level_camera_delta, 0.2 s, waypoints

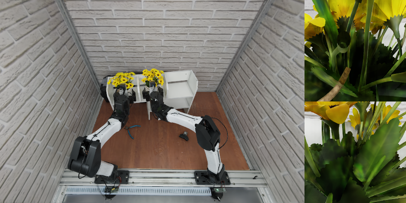R -4 590 617, -13 6 99, 99 -4 14, 90. L -182 587 586, -13 7 99, 99 4 13, 89. Camera 885, 0 76 64, 100 0 0

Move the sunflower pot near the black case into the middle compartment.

R504472493504500504483 L500475494506500497482
